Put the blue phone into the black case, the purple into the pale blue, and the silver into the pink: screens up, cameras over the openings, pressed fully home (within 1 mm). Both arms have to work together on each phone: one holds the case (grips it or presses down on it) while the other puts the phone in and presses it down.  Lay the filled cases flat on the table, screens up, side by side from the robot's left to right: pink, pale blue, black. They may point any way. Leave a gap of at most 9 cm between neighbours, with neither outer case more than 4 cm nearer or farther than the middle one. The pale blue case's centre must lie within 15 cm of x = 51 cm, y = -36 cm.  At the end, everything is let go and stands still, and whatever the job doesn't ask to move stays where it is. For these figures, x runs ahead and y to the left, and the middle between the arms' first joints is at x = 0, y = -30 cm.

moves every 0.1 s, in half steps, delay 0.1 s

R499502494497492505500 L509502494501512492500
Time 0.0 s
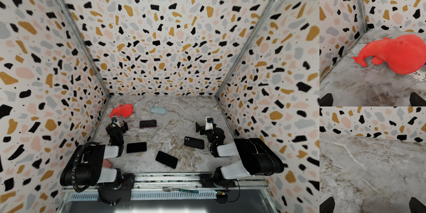C550 R583672357491524597599496510094 L418669353462526589593510536094

R498504490493486509500 L518504489503522481500
R495504483489478508500 L537508476499536482500
R490500477488472504500 L549512466496546486500
R483502470488466502500 L565518461491554491500
R480510467486462498500 L571522460489558494500
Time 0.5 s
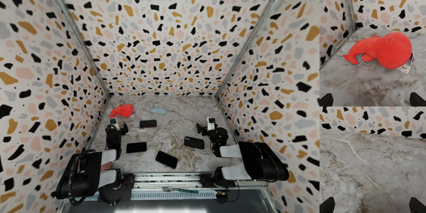C550 R585672354482529594598500519094 L423669349481528594598502519094

R480518463483458497500 L573526460488560498500
R478516463483456497500 L574528456486560500500
R476512463485454496500 L576530453484562501500
R474506466487454494500 L575530451484562503500
R476506463487454494500 L575532449484562503500
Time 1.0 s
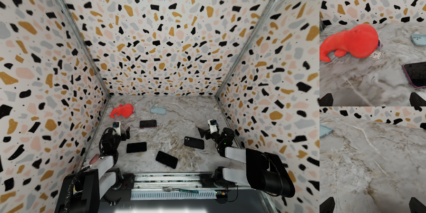C550 R585675348464539585592501538094 L434670342513533594599501486094

R476508461487454494500 L577536447484562503500
R477510459485454494500 L577534447484562503500
R477510455485454494500 L575528448486562502500
R478508453487456494500 L573522448488562504500
R478510449487456494500 L571512450492562503500
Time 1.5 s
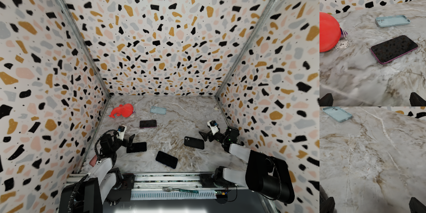C550 R584677343449547572582499558094 L446676334543542580588500453094

R475512447485456496500 L569508450494562503500
R477512447485456496500 L569510448494562503500
R477514445483456497500 L568514446492562503500
R476514441483456497500 L570516442492562503500
R476512441484456499500 L571514440492562503500
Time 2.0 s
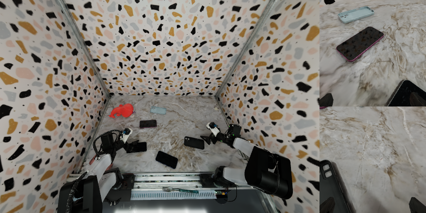C550 R584679337440557556566496575094 L457678327565547560567501426094

R476510439484458499500 L569514438492562503500
R476508439484458499500 L567512439492560503500
R478506439484460499500 L565512439492560503500
R480508438483460497500 L563512437494558503500
R484510440483464495500 L559510438494556501500
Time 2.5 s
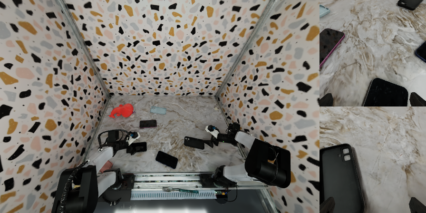C550 R583680331433563538546496589094 L468680319578554532537502407094

R485508446484472499500 L542506449494542499500
R486504450484476499500 L537504454493536497500
R487504456484480499500 L534502458493532497500
R489502457486482500500 L536502458493532497500
R490502461484484501500 L530500463493528497500
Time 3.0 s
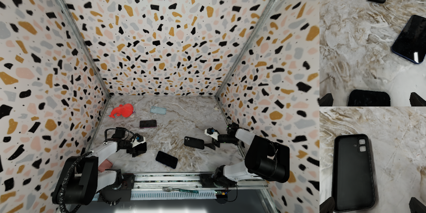C550 R583682327432568527533494594094 L475682313581557512513503401094

R488500463484486503500 L523500466491522497500
R488500465484488503500 L519500469491518497500
R488498465484490503500 L520500471491518497500
R488500463483490505500 L520502471491518497500
R488498465483490505500 L518502471489516498500
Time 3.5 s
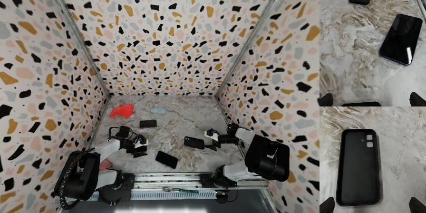C550 R583683324433571523526494596094 L479683310582558503501503400094

R487498468483490505500 L514502473489512498500
R487496470485494505500 L508500476491508497500
R485494472485496506500 L505500481491506497500
R485494472485496508500 L503500481491504497500
R485494472485496508500 L501498482489504498500
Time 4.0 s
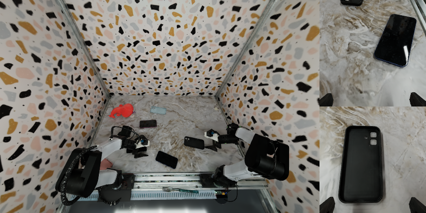C550 R583683324434572521523494597094 L481683309581558499497504400094

R485494472483498509500 L501498482489502498500
R486494476485498508500 L502498486491502497500
R489494482487500506500 L502498489493502497500
R492496485491500506500 L503498493
R494498491494500503500 L503496495
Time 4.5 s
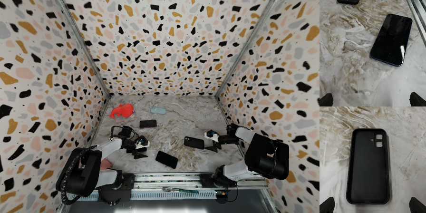C550 R582683321431571516522500597094 L480683307581558496496499400094

R497500494 L504496499
R498500498 L502496500
hold
hold
hold
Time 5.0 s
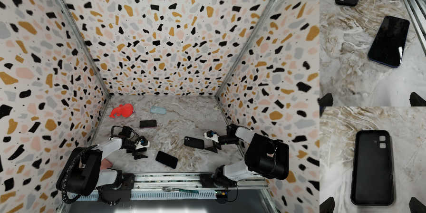C550 R582683320431571515522502597094 L481683306582557495495499400094

hold
R486504504498500488500 L515502495502508500500
R473508506497500478500 L533506489502518500500
R454512514495502466500 L556512481502526500500
R448516516493506459500 L569516477500530500500
R463518520494512462500 L558514485502522500500
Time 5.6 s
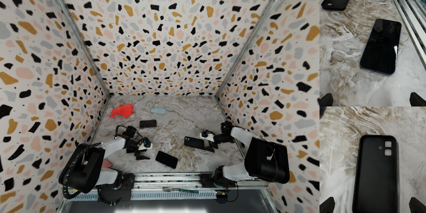C550 R573683320439579508515502599094 L488684301580557483480498402094

R468522525494518461500 L561514488502520500500
R464524528495520458500 L567516489502520500500
R470518529498518462500 L560514492502518500500
R463514534500516460500 L559516491502516502500
R463510546502518459500 L554514493504514501500
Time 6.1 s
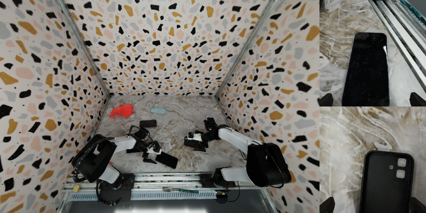C550 R562687319459591501516506599094 L500687296576556468463498407094

R467508546504516465500 L546514497502510502500
R470510541505516469500 L527522504
R480510538506516473500 L510526511
R480508538506514477500 L502530512503494504500
R481506531507512481500 L500528510505496503500
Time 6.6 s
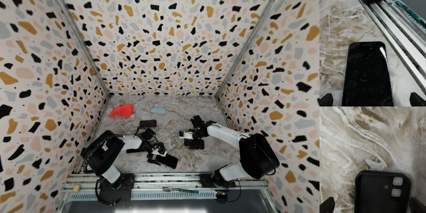C550 R554690323477597499518505598094 L507689294575556463457498410094

R492508526508510487500 L497528509503496504500
R500512522507510493500 L495528505503496504500
R502514522508508497500 L494528503501496504500
R502516522508506499500 L494528501503496504500
R503522518508504497500 L494528501501496504500
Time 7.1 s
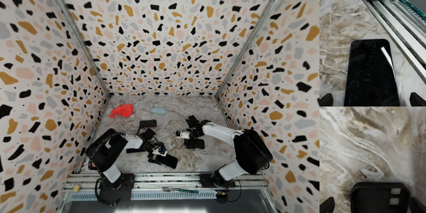C550 R553691324482598499521504598094 L507691295575555464457500410094

R503524518508504497500 L492526501501496506500
R502522514506504497500 L492522501501496506500
R502512514506504499500 L492518501501496506500
R501506516508504501500 L492518501501496506500
R500504514508502501500 L492518501501496506500
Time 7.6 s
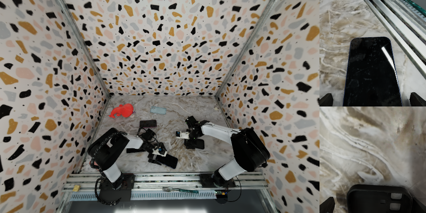C550 R553694324484599499522504598094 L507692295575555464457500410094

R500504514508502501500 L492518501501496506500
R502504512506502499500 L492516501501496506500
R502502510 L494512503501496504500
R501500506 L497508505
L499504504
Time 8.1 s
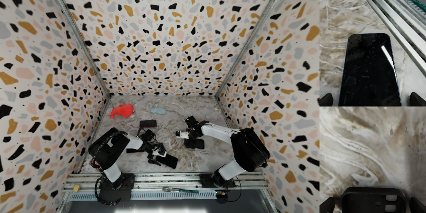C550 R553694326484599503522501597094 L507694295575556465458500409094

L498504502
L498504500
L498504500
L496502501
L496502499
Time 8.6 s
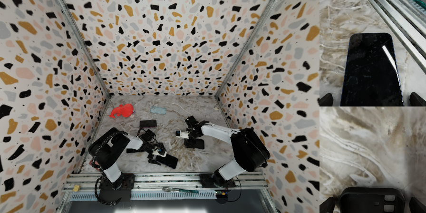C550 R553694326484599503523501597094 L507694296575556466458500409094

L496502499
L498502498
L498502498
L498502498
L498502498
L498502498
L498502498
hold
L498502498
L498502498
hold
R500500500500500500462 L498502498498500502462
R500500500500500500462 L498502498498500502462
R500500500500500500480 L499502496498500502479
R500500500500500502483 L501502496500502502486
R500500500500500502483 L502502498500502502486
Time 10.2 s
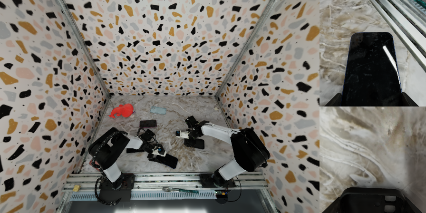C550 R553694326484599503523501597075 L506694296575556466459500409071

R500500500500500500483 L502502498500500502486
R498480498 L500478500
R498458498 L500456500
R498438511500510502490 L505434507500488500490
R496418525505520503490 L517416516503478495490
R493420546507534503490 L536402533506464489490
R494430554507542503490 L545398539506454485490
